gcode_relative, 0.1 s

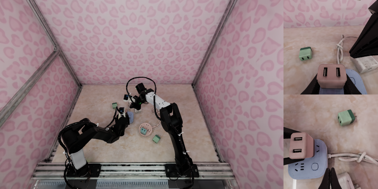R 423 30 88, 4 64 -77, 100 -7 -1, 0. L 368 82 82, 95 0 -31, -1 -100 -2, 39. Camera -114 -64 891, 64 1 -77, 0 -100 -1

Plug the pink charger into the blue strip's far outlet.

T2 G91 G1 X0.4 Y0.2 Z-1.2 A0.0 B0.0 C0.0 S0.0
